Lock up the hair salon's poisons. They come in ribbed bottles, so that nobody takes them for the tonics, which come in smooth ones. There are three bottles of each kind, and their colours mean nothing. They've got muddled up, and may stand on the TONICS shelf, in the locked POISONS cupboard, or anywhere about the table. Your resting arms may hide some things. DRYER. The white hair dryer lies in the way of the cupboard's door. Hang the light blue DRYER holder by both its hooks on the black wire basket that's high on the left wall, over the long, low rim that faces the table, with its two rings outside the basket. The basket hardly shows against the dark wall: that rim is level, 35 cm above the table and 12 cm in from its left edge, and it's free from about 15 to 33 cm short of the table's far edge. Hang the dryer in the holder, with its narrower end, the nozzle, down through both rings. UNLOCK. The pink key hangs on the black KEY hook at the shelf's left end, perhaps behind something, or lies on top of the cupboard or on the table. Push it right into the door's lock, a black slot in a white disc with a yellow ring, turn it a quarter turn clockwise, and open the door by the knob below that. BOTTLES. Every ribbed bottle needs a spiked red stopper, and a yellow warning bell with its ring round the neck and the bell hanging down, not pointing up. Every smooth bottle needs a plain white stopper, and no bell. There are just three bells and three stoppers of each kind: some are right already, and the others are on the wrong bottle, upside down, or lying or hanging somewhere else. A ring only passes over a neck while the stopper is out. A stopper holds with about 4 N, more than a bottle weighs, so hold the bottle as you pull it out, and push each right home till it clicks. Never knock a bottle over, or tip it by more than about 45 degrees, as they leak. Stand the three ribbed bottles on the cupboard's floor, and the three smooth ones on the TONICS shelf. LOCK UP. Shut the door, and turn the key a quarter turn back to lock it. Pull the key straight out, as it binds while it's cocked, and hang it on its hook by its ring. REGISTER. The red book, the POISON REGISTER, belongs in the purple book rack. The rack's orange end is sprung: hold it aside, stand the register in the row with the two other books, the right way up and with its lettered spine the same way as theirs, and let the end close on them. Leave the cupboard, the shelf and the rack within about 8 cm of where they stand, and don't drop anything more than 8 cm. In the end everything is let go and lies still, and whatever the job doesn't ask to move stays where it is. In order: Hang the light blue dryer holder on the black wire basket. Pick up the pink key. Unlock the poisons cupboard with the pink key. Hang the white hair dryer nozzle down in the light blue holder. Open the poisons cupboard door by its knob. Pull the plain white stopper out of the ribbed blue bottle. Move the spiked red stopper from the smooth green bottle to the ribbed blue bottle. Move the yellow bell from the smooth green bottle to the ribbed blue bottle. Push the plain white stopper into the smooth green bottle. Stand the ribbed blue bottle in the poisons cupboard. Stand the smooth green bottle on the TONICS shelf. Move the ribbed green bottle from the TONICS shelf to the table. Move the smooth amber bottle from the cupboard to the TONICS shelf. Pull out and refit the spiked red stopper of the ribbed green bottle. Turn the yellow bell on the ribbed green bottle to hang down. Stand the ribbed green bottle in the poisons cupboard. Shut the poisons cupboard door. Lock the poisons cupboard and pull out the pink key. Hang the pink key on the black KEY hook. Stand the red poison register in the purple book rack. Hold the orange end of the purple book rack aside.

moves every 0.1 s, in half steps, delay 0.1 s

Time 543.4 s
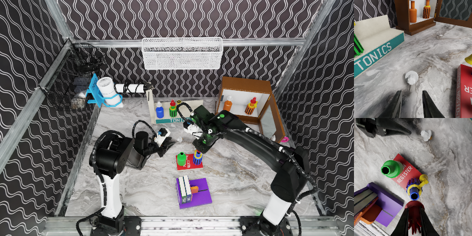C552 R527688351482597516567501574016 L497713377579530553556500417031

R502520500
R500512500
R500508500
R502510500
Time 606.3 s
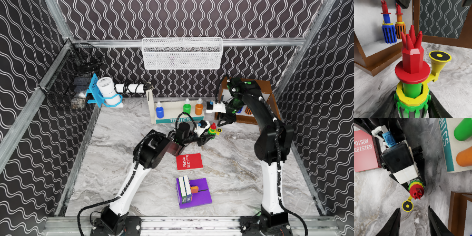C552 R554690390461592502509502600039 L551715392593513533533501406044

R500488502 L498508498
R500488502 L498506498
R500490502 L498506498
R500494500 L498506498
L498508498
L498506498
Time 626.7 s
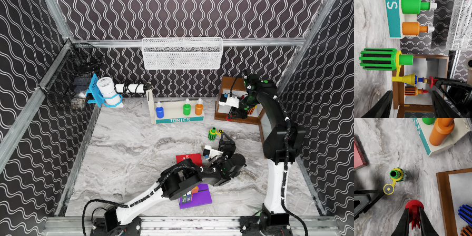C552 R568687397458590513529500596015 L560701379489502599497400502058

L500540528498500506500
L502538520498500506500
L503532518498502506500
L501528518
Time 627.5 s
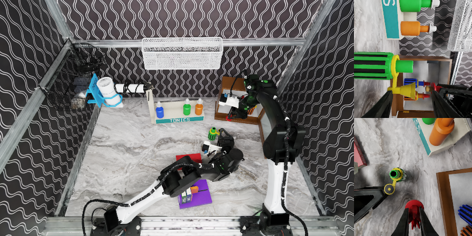C552 R568687397458590513529500596015 L559702384489502599498400502058

L501532508
L502532506
L502530506
L502530506
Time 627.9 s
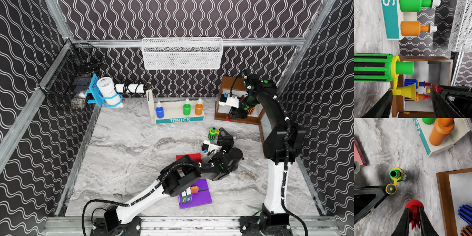C552 R568687397458590513529500596015 L560703385490502599499400502058

L500526504
L498516504
L498502502
L500496502
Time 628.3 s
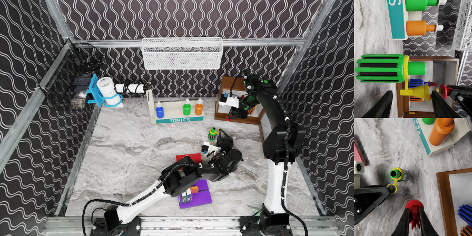C552 R568687397458590513529500596015 L559707385490503599501400503058

L500494500
L500496500
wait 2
L498496504
L499494510
L497494514
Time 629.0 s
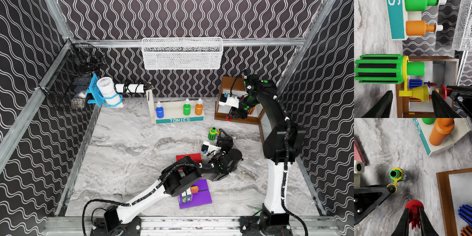C552 R568687397458590513529500596015 L559706385490503599501400503058

L499494512
L499500508
L502504502
L502506500
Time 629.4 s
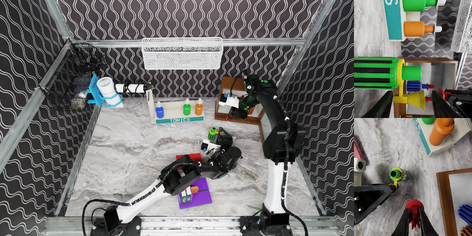C552 R568687397458590513529500596015 L559705387489503599499400502058

L502504500
L502506498
L502506498
L502504498
L502504498
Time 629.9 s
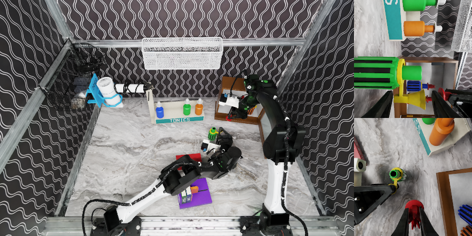C552 R568687397458590513529500596015 L559705387489503599500400503058

hold
hold
hold
hold
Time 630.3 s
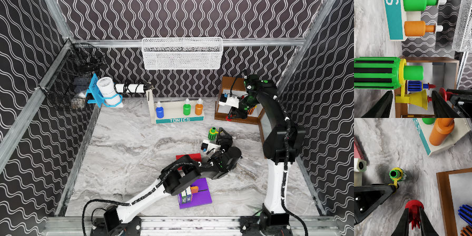C552 R568687397458590513529500596015 L559706387489503599500400503058

hold
L500500500502500500477
L500500500502500500477
L500498500502500498489
L500498500502500498495
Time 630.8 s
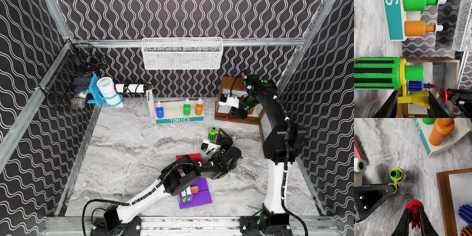C552 R568687397458590513529500596015 L559706387489503599501400503041

L500498500502500498495
L500498500500500498495
L500498500500500498505
hold
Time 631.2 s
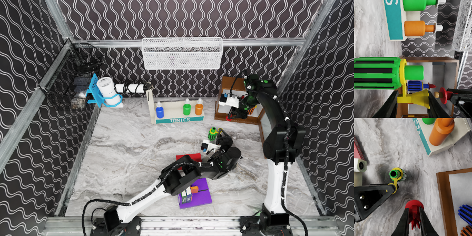C552 R568687397458590513529500596015 L559706387489503599501400503041

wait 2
L500492500
L500486500
L500482500
L500476500
L500470500
L500464500
L500460500
L500454500
L500448498
L500442498
L498436498
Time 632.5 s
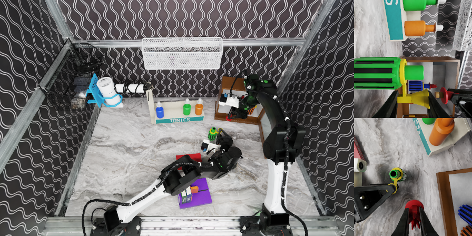C552 R568687397458590513529500596015 L559706387489504599503400504041

L498430500
L498428500504498494500
L496430498504498496500
L498430498
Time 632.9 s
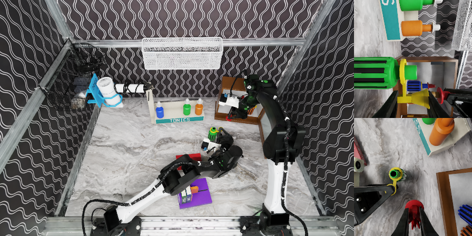C552 R568687397458590513529500596015 L559703387489504599503400504041

L496434498
L496436500504500496500
L496438500504500496500
L496442498
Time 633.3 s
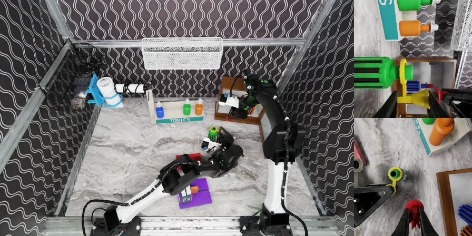C552 R568687397458590513529500596015 L559702387489503599502400504041

L496446498
L496448498
L498452498
L498468498
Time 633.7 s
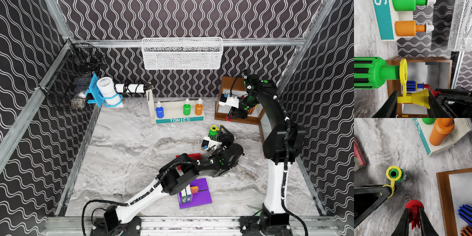C552 R568687397458590513529500596015 L559696387489502599500400502041

L498492500
L498512500
L498518500
L500516500
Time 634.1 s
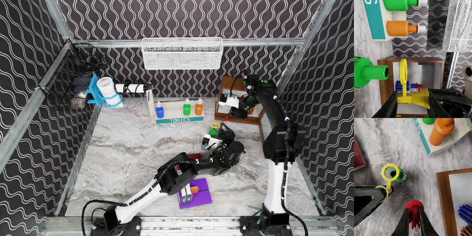C552 R568687397458590513529500596015 L559693387489502599500400502041

L500512500
L500510500
L500510500
L500510500
L500510500
L500510500
L500510500
L500510500
L500510500
L500510500
L500508500
L500508500
L500508500
L500508500
L500504500
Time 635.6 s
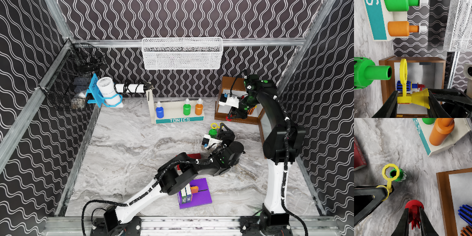C552 R568687397458590513529500596015 L559695387489502599501400502041

hold
hold
hold
L498488496499504514500
L495478492496510528500
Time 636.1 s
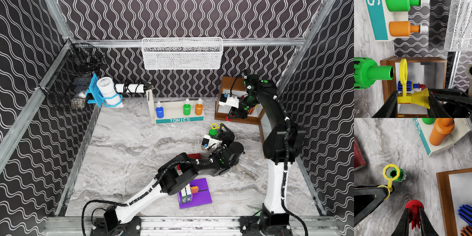C552 R568687397458590513529500596015 L559695387490503599502400503041

L495464488495516541500
L497430488497520540500
L499418486500522544500
L501408488500522544500
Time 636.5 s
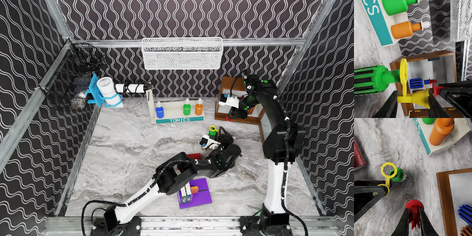C552 R568687397458590513529500596015 L557698385497506600527404507041

L499408488502522544500
L499410490502522544500
L495420490503524544500
L493426493504524546500
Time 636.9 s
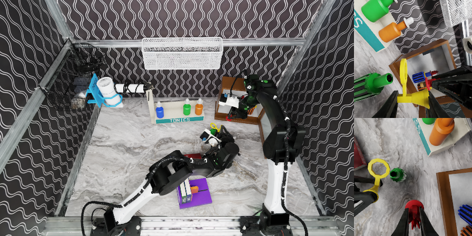C552 R568687397458590513529500596015 L557692382506509599550414505041

L490432495506524546500
L490432495508524546500
L489432493509526543500
L489432493511526543500
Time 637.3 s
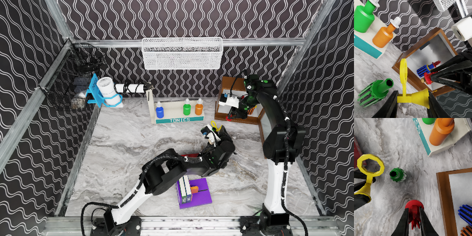C552 R568687397458590513529500596015 L555690381516512598571430498041

L489434493513528543500
L491434493513528541500
L489436493515528541500
L491436493517530539500
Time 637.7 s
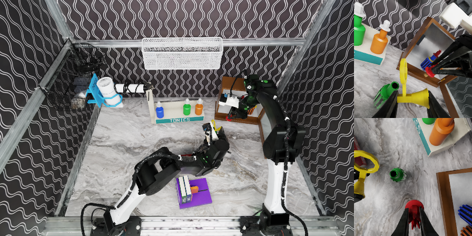C552 R568687397458590513529500596015 L553689380525516595585449486041

L489438493517530539500
L490440495519530539500
L492438497521530538500
L492440497523530538500
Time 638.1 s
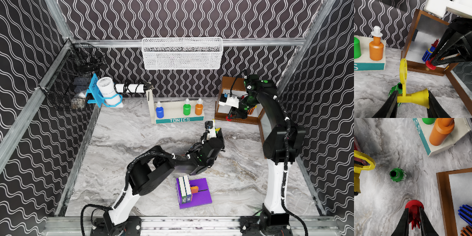C552 R568687397458590513529500596015 L550689379535519592591471471041

L492440497527530536500
L492442497529530536500
L492440501531530534500
L494432502535532531500
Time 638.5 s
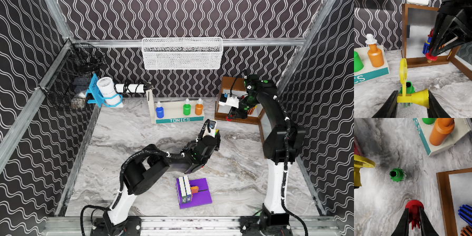C552 R568687397458590513529500596015 L548692379543523587590496457041

L494426506538532527500
L496422506542532525500
L499422508546532520500
L499422508548534520500
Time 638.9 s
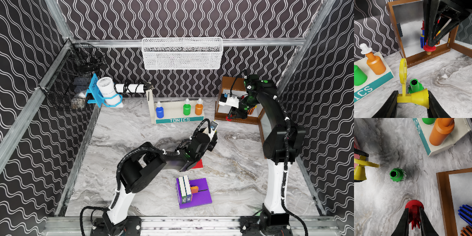C552 R568687397458590513529500596015 L545693380551524583581520445041

L499420508548534518500
L499422508550534518500
L501422508550534518500
L502426506550534520500
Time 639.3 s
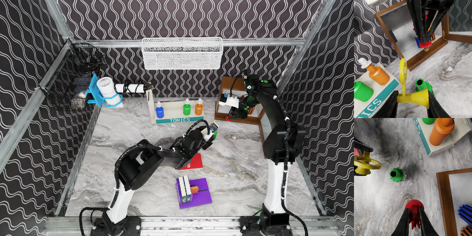C552 R568687397458590513529500596015 L543693383561521576564543437041

L502430506550534520500
L502438506550534520500
L503444508552534520500
L505452508552534522500
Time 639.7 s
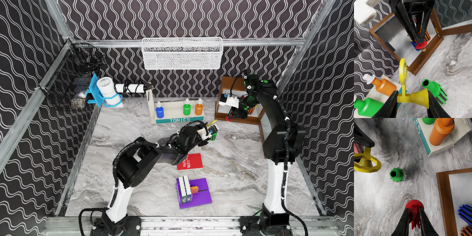C552 R568687397458590513529500596015 L542691385569518570549560437041

L507460509552532522500
L511470511552532522500
L513472515554532520500
L516466519556532518500
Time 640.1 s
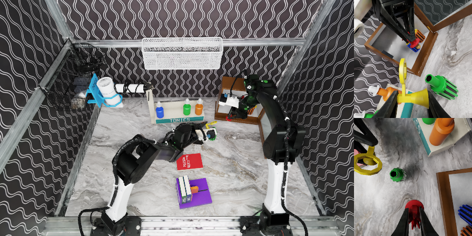C552 R568687397458590513529500596015 L541694387576519563528577443041

L516462521557530515500
L518460521559530515500
L520464520561530513500
L520470520561530513500
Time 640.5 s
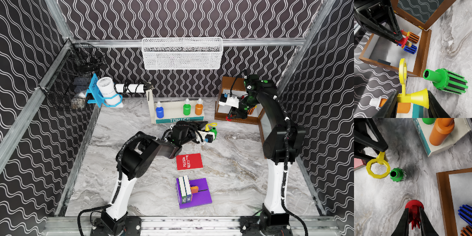C552 R568687397458590513529500596015 L542697390582516555510590458041

L518474521561530513500
L516474521559528513500
L515474517555526512500
L513472515549522508500
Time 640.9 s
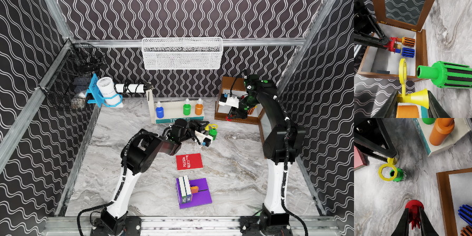C552 R568687397458590513529500596015 L543701394587515547496597478041

L513474511543520505500
L511470507532514499500
L508470505524510496500
L506470506517506493500
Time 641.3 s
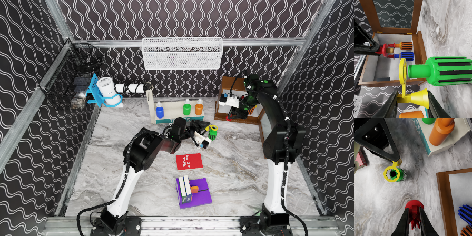C552 R568687397458590513529500596015 L544704394589514543489599490041

L507472507515506491500
L507476507513504491500
L505478508511504493500
L504476506509504493500
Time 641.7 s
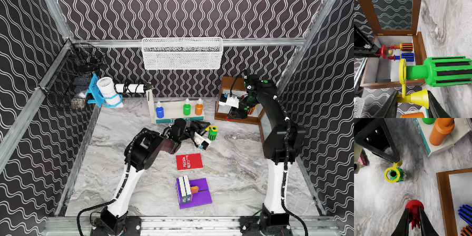C552 R568687397458590513529500596015 L545704395590512542490599493041

L504474506507504493500
L504470506509502493500
L504466506509502491500
L505466508509502491500
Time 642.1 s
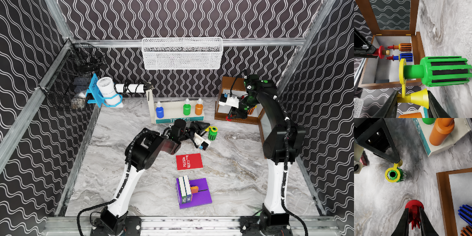C552 R568687397458590513529500596015 L545705395590512542490599494041

L504468506507502493500
L502474506506502494500
L500486502
L498492502
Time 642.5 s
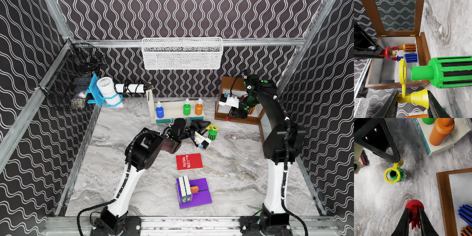C552 R568687397458590513529500596015 L545702395591508541492600497041

L500496502
hold
hold
hold
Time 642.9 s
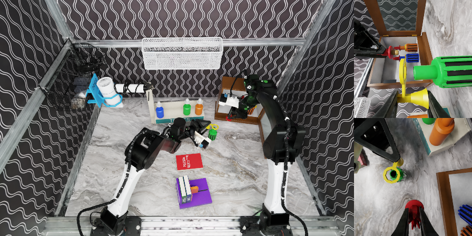C552 R568687397458590513529500596015 L545701395591508541493600497041

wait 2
L496506500
L494512500
L492516501
L494516500
L494516498
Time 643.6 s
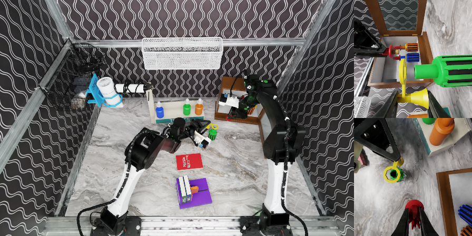C552 R568687397458590513529500596015 L545701396591507541493600497041

L496514498
L498510498
L498510496
L498512496
L498512496
L498512496
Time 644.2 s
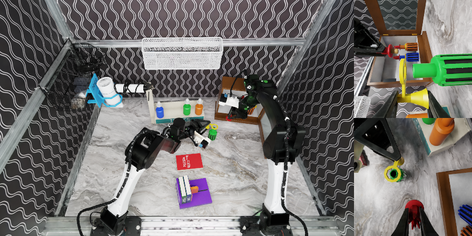C552 R568687397458590513529500596015 L545702396591507541493600497041

L498510498
L498506498
L498506498
L498506498
L498504498
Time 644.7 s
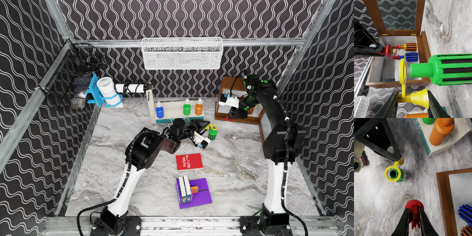C552 R568687397458590513529500596015 L544703396591508541493600497041

hold
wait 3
L500506500
L500512500
L500512500
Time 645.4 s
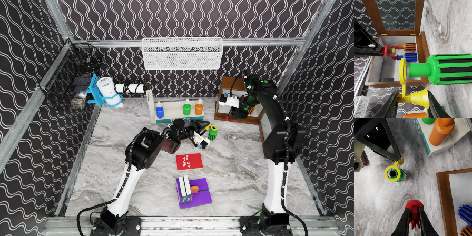C552 R568687397458590513529500596015 L544703396591508541493600497041

L500518500
L500516500
L502512500
L502512500
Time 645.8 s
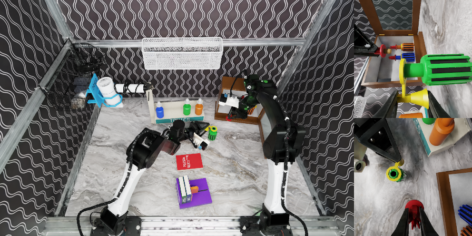C552 R568687397458590513529500596015 L544706395591509541492600496041

L502512502
L502508502
L502510502
L502508502
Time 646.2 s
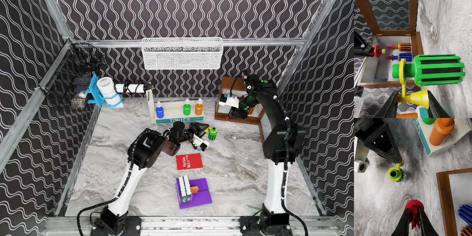C552 R568687397458590513529500596015 L544709395591509541492600495041

L502506504
L502502504
L504496504
L504492504
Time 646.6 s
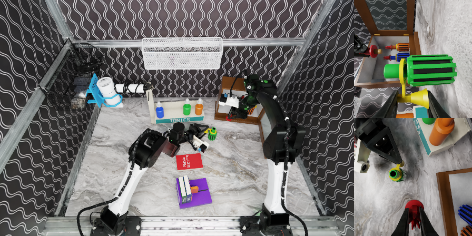C552 R568687397458590513529500596015 L544711395591509541492600495041

L504490504
L504490504
L504490504
L502492504
L502492504
L502494502
hold
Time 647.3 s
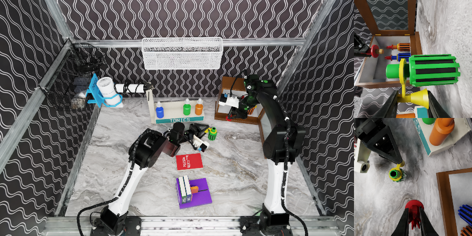C552 R568687397458590513529500596015 L544710395591508541493600496041

hold
hold
L500500500500500500523
L500500500500500500523
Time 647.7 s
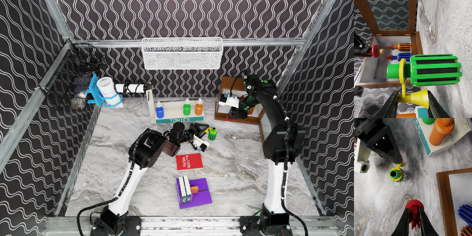C552 R568687397458590513529500596015 L544710395591508541493600497056

R481500491498512496490 L500500500500500500514
R461502483498524494490
R444498474497532490490
R436476477503538488490
